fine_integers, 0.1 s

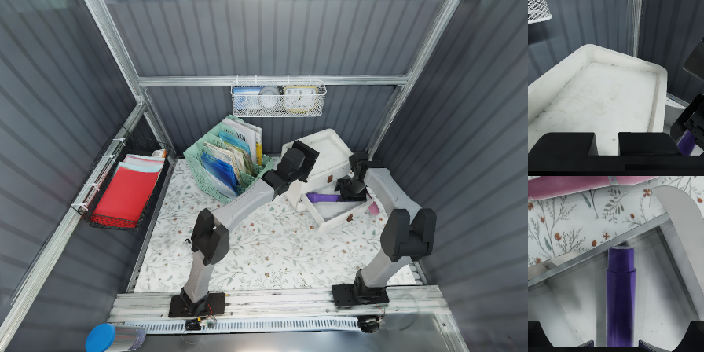R 364 -287 131, 21 -6 -98, -98 6 -21, 48. L 415 -149 254, 64 -69 -33, -74 -68 -1, 0. Camera -107 54 899, 62 -3 -79, -6 -100 -1
36442,-28722,13109,-20657,21995,-2866,4826,41545,-14911,25407,20563,-9154,14604,0

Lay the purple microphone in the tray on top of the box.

36598,-28530,10618,-20952,22280,-2315,4830,41197,-14380,22490,21255,-9335,13933,0
